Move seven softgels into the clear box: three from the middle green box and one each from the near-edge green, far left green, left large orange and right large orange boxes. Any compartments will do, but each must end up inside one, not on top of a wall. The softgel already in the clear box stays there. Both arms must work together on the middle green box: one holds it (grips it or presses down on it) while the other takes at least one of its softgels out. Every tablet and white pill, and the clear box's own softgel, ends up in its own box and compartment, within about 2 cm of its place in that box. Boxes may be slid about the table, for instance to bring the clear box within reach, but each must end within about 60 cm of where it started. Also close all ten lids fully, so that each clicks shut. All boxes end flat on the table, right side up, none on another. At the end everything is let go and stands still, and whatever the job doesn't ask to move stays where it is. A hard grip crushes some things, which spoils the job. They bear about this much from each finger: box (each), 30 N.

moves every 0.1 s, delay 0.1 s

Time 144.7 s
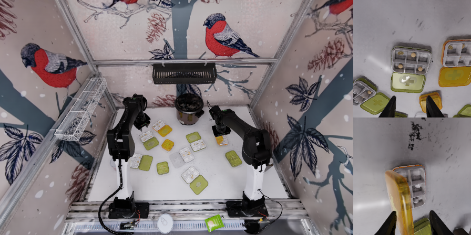C550 R571703377531594513595468505042 L444693384503600509571491570036

R503489500
R502489500
R502492500
R500497499
hold
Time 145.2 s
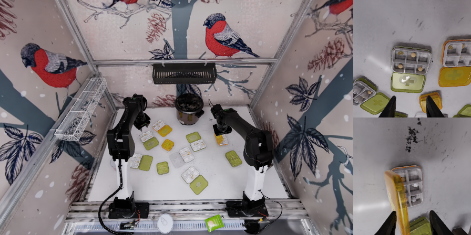C550 R572700378530594516595469504042 L444693384503600509571491570036

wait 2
R504502501500502499500
R508503502499503499500
R517507503498505499500
R525511505498508499500
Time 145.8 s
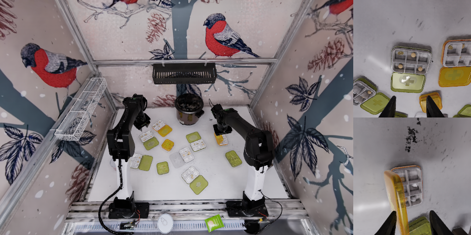C550 R573700378530594515595470502042 L444693384503600509571491570036

R528518505496508498500
R527524505495508498500
R520531505493506498500
R514533505492505498500
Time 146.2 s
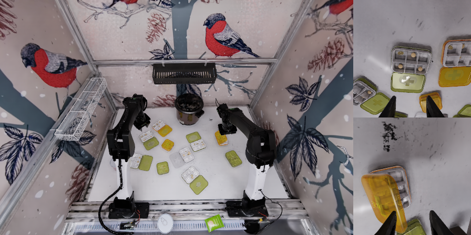C550 R582703378532594509595469495042 L444693384503600509571491570036

R508531505493503498500
R505528505494502498500
R504522503495501498500
R503520503496501499500
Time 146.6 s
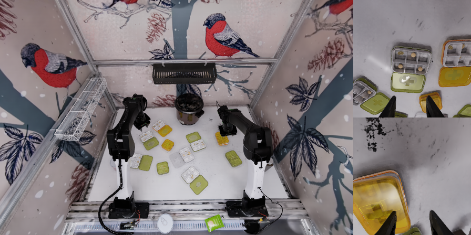C550 R584709380532595504595468495042 L444693384503600509571491570036

R503519501496501499500
R502517501497501499500
R502516501497501499500
R502516501497501499500
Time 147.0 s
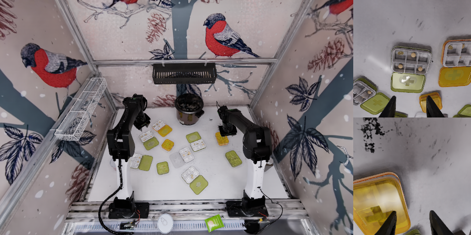C550 R584710380533595503594468495042 L444693384503600509571491570036

R502516501497501499500
R502516501497501499500
R501513501
R501505502
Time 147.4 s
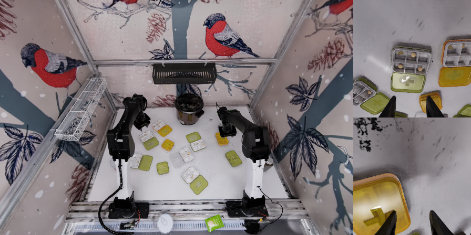C550 R584712379533594500594467496042 L444693384503600509571491570036

R501505501
R501505501
R501505501
R501505501
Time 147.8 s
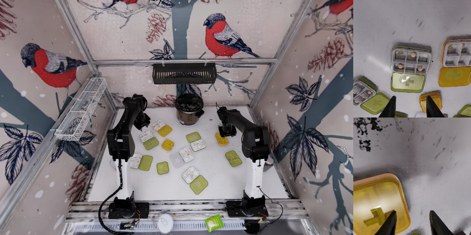C550 R584712379533594500594467496042 L444693384503600509571491570036

R501505501
R501505501
R501505501
R501505501
R501505501
R499499500 L503503496499500500490
R498493500 L505507493499500500490
R495483499 L513515482498502500494
R492473498501500501500 L520519475499503500500
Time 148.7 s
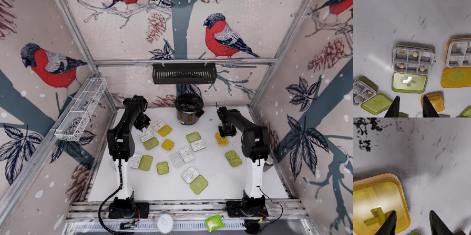C550 R584712380533594500594467495042 L444698381503600504571495570027

R490468493500498506500 L528516473501505500500
R486467487498495510500 L531514477503505500500
R483462477496493518500 L524509486505504500500
R482452472496491523500 L516507492505502499500
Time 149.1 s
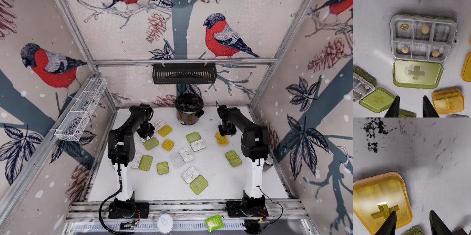C550 R582710379527596497596473498042 L453705369502600499576499565027

R485444471498492524500 L508501500505500499500
R489443470499493522500 L504496504505499499500
R492454474499495516500 L503493505504499499500
R495463478500496510500 L502493503503499499500
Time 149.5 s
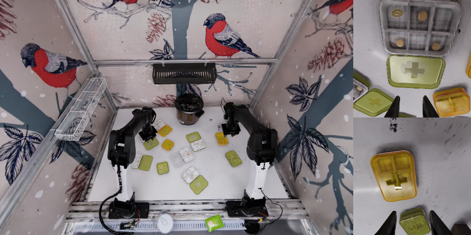C550 R581699373509600495600491502042 L454707369503600501576498564027

R495472484500497506500 L502493502
R495475488501497504500 L502493501
R495476490502497504500 L502495501
R496476492503498503500 L502498500
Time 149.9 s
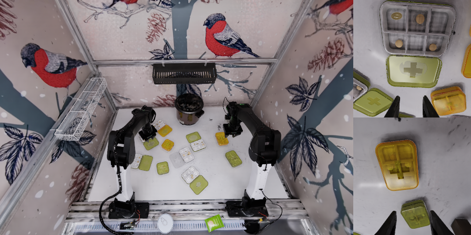C550 R581698371506600492600495503042 L454705369503600503576496565027

R496476493504498503500 L502501499
R497476493504498503500 L501502499
R497479494503498502500 L501502499
R498486495
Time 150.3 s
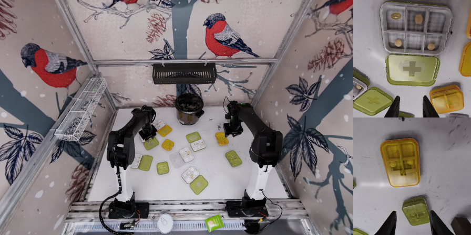C550 R580693369504600495600497504042 L455705369503600503576495565027

R499495498 L500502499
hold
hold
R500501502
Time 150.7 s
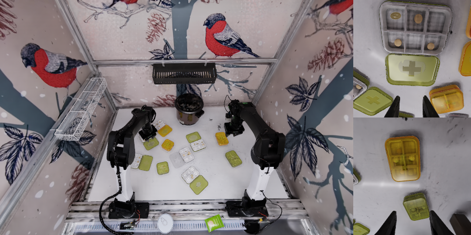C550 R580691368503600495600497505042 L455705369503600503576495565027

R500502502
R500502501
R500503501
R500503501
R500502501
R500502501
R500502501
R500502501 L497501502501510501485
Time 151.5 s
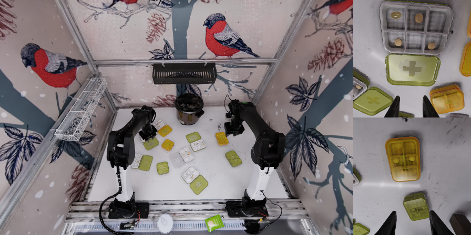C550 R580691369503600496600497505042 L455705369503600503576495565027

R500502501 L495501503501520502485
R500502501 L489501508502538503492
R500502501 L483500512504551504500
R500502500 L475501518505565507500
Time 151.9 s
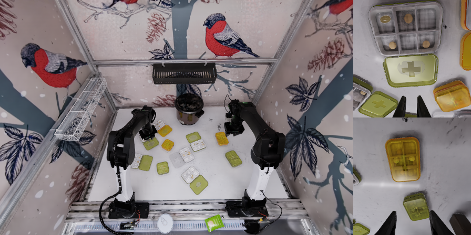C550 R580691369503600495600497505042 L454705370504600504591495542013

L469501522506574509500
L465501525506578511500
L464502526506579512500
L467502526505573512500
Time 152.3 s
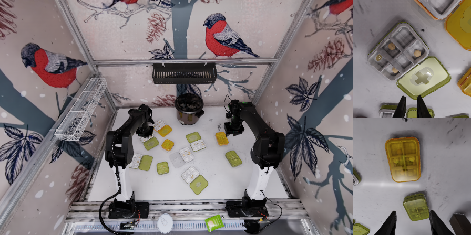C550 R580691369503600495600497505042 L445705376502600508597500474013

L469503526504568513500
L474505522503552511500
L479506520503539509500
L485512516503523506500
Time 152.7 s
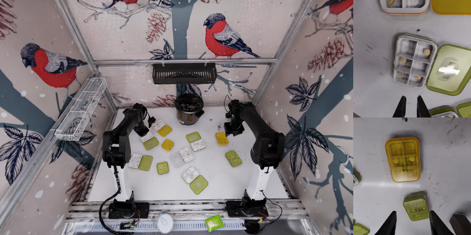C550 R580691369503600495600497505042 L438705381499599512568509428013

L490516513502512503500
L493521509500505502500
L493525506498501501500
L493524504497500501500
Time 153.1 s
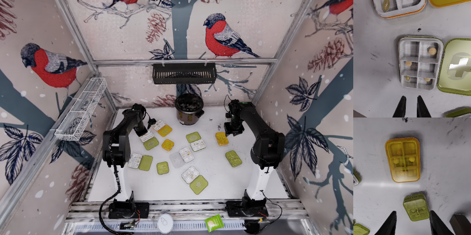C550 R580691369503600495600497505042 L437708384497599513561512422013

L493520503497500501500
L493514503
L493510503
L494508503
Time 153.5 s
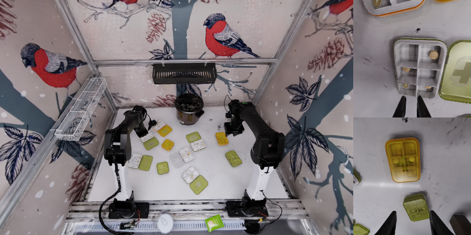C550 R580691369503600495600497505042 L437711384497599511561511421013

L493508503
L494507502
L497504502
L499500502
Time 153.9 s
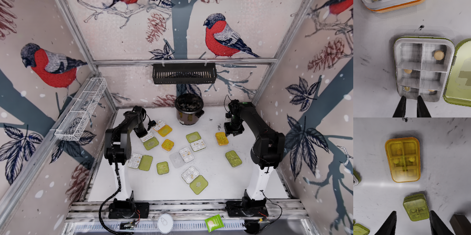C550 R580691369503600495600497505042 L435713384497599510561510422013

L501498502
L501498502
L501499501
L501499501
L501499501
L501499501
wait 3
L500501501
L499503502499500500500
L498506502
L497510501497499500500
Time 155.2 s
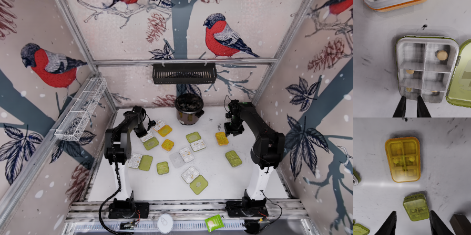C550 R580691369503600495600497505042 L435714385497599511561511421013

L497510499497499500500
L496509499497499500500
L496505498
L497502498
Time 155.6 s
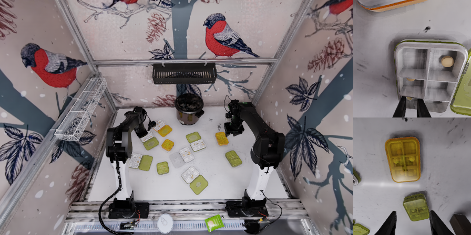C550 R580691369503600495600497505042 L435717386496600509561509421013

L497500498
L497501497
L497501497
L497501496
L497501496
L498501496
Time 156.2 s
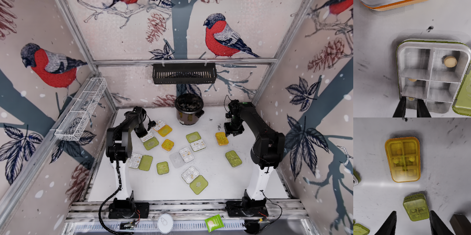C550 R580691369503600495600497505042 L434717386496600509561509422013

L499501497
L500501498
hold
hold
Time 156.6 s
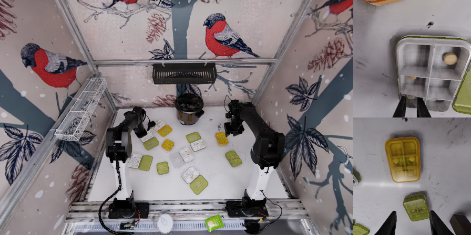C550 R580691369503600495600497505042 L434717385496600508562508422013

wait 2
L499501502
L498501503
L498502504
L498502504
L499503503500500499500
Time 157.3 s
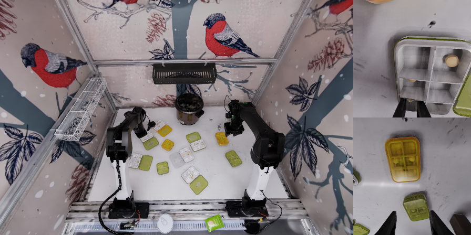C550 R580691369503600495600497505042 L434718385496600507562508422013

L500504502499500499500
L501504502
L501503502
L501503501
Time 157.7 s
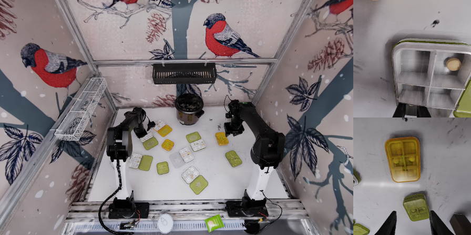C550 R580691369503600495600497505042 L433719386496600506562507422013

L501503501
L501503501
L501503501
L501503501
L501503501
L501503501
L501503501
L501503501
L501502501
L501502501
L501503501
L501502501
L501502500499500500494
L501502500499500500494
L500502500
L500502500
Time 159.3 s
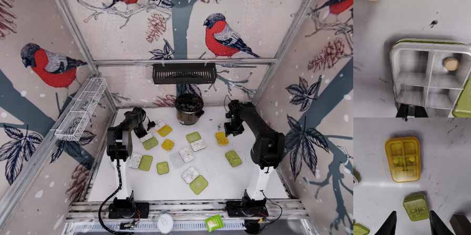C550 R580691369503600495600497505042 L434719386497600505562506422008

hold
L500502500
L500499501501500501500
L500497502
L500488503504500501500
L500480505506500500500
L500470507508500500500
L500459508510500500500
L504455506510499500500
L507451503509498500500
L522453494508498499500
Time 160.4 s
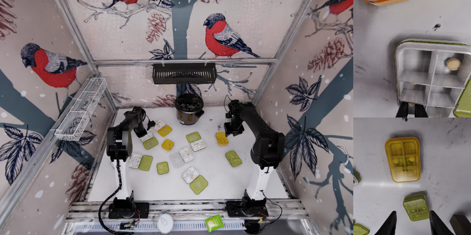C550 R580691369503600495600497505042 L434717387497600508562508422008

L534458486506497499500
L558463472503498498500
L572469462500498498500
L580473455498498497500
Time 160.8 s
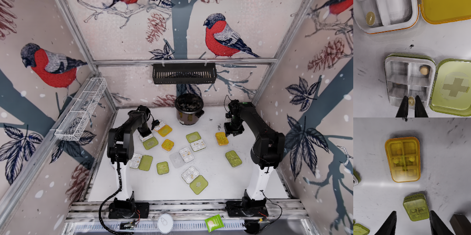C550 R580691369503600495600497505042 L449713382499600509561508421008

L580473453498497497500
L579474451498496497500
L578473450497496496500
L578473450497496496500
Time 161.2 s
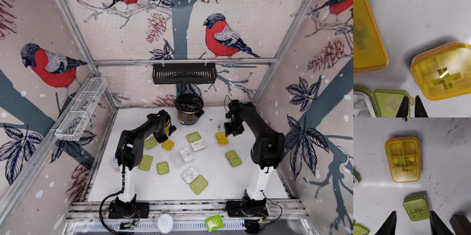C550 R580691369503600495600497505042 L477713369501600504557503418008

L577473450496497496500
L576473455497497496500
L574479457496498497500
L560486460495499499500
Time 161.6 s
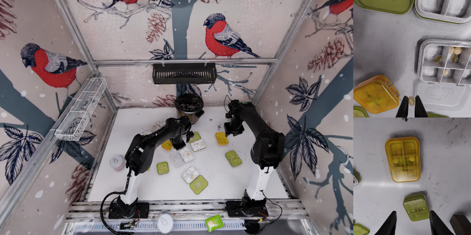C550 R580691369503600495600497505042 L505709355506600502554499416008

L548488464495499500500
L529492474496499501500
L518496482
L505499488
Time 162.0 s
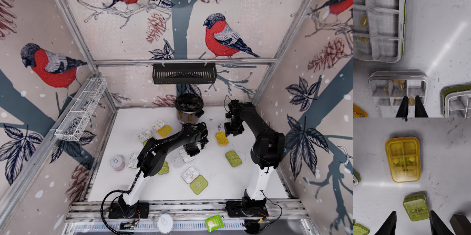C550 R580691369503600495600497505042 L520712347506600497551495414008

L500499493500498501500
L498494496
L498491496
L498489496
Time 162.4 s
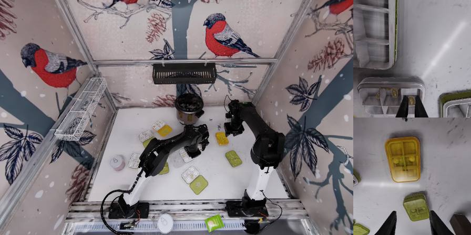C550 R580691369503600495600497505042 L520715346505600497552494415008

L498488496
L497489496
L497488496
L497489496
L498488496
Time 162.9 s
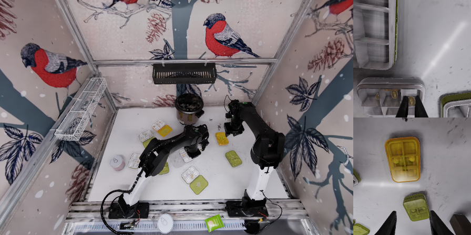C550 R580691369503600495600497505042 L520715346505600497553494415008

L498489497
L498488498
L499490500
L499493501
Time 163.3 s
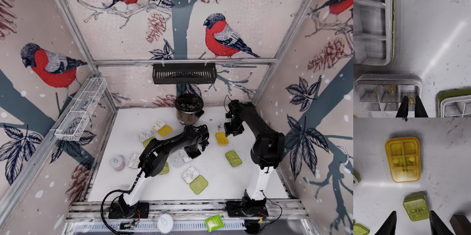C550 R580691369503600495600497505042 L520713345505600497553494415008

L500498501
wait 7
L500503501
L501504501
L501507501499501501500
L501510502
L502512502
L502515502498501502500
L502516502
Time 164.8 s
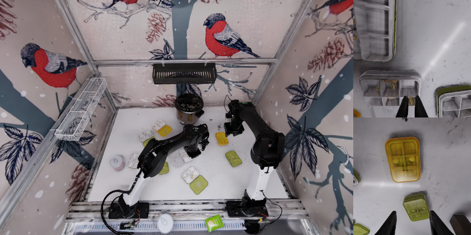C550 R580691369503600495600497505042 L520712345506600497553494415008

L502516502
L503512502499501501507
L503509503499501501506
L503508503500501500505
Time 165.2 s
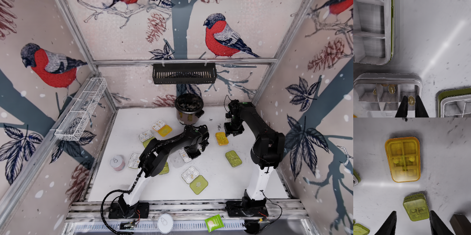C550 R580691369503600495600497505042 L520714345504600496553494415013

L503508503
L502508502
L502508502
L502508502
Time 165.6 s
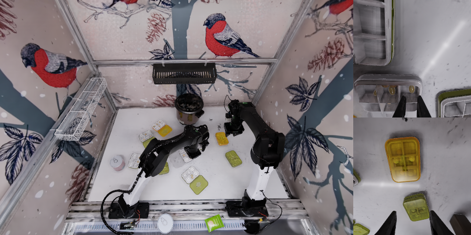C550 R580691369503600495600497505042 L520714345504600496553494415013

L502506502
L501503501
L501500501
L502498501
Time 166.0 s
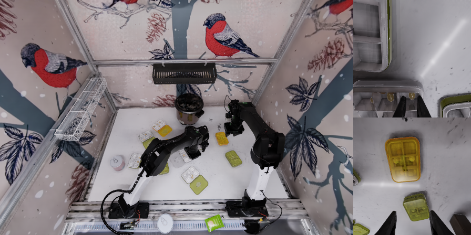C550 R580691369503600495600497505042 L520717345504600495552494415013

L501498501
hold
L500498500
L500498500
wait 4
L501493501
L502488501501499498500
L502478502503500497500
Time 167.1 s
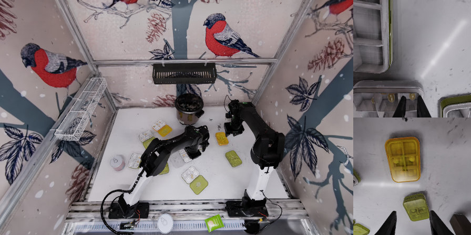C550 R580691369503600495600497505042 L521716346505600496552494415013

L501471501503500496500
L495468502503502496500
L489467503503503497500
L469473505503505498508
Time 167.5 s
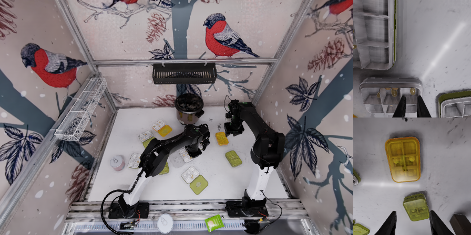C550 R580691369503600495600497505042 L521711346507600498550495414013

L451483507502507500508
L424492512501508502500
L412494519502509501500
L406494521503509500500
